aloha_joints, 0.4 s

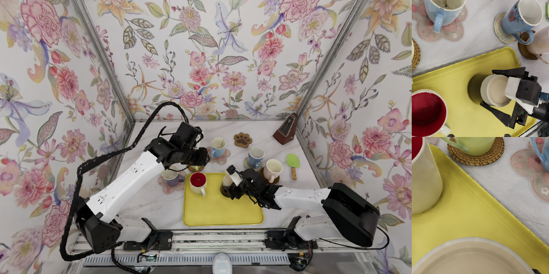R joints 46 77 23 17 -1 -1, 239 -54 71, 54 58 -61, 73 -68 0, 77. L joints -40 76 80 -56 9 -31, 247 66 268, 37 -51 -78, -30 -86 41, 32. Camera -150 62 860, 66 0 -75, -1 -100 0
[-0.698, 1.324, 1.391, -0.973, 0.159, -0.533, 0.36, 0.797, 1.346, 0.402, 0.293, -0.022, -0.013, 0.86]

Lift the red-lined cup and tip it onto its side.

[-0.698, 1.324, 1.391, -0.973, 0.159, -0.533, 0.35, 0.795, 1.364, 0.397, 0.325, -0.028, -0.008, 1.00]
